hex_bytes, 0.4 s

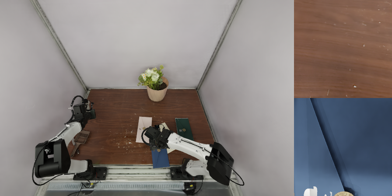R 75 825 266, 1 98 22, 99 -4 11, 79. L -434 775 497, -13 66 74, 98 0 17, 0. Camera 903, 0 77 63, 100 1 0

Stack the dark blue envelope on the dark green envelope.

78973C7E08097C67EA20B800800800800800800FFF
